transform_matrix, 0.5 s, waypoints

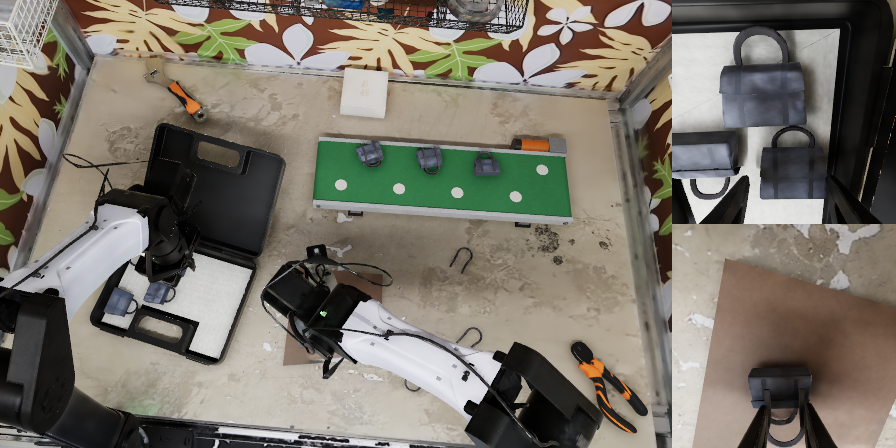R 226 14 39, 25 5 -97, 26 -97 1, 26. L 301 282 34, 3 9 -100, 97 -24 1, 55. Camera 62 -3 875, 37 2 -93, 8 -100 1
right matrix: 0.935 0.257 0.245 0.226 0.252 -0.966 0.052 0.014 0.251 0.014 -0.968 0.039; gripper: 0.026
left matrix: 0.236 0.971 0.029 0.301 0.967 -0.238 0.091 0.282 0.095 0.006 -0.995 0.034; gripper: 0.055

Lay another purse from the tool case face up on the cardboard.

right matrix: 0.926 0.273 0.260 0.229 0.265 -0.962 0.064 0.018 0.267 0.009 -0.964 0.038; gripper: 0.016
left matrix: 0.240 0.971 0.015 0.301 0.966 -0.240 0.095 0.283 0.096 -0.008 -0.995 0.025; gripper: 0.054
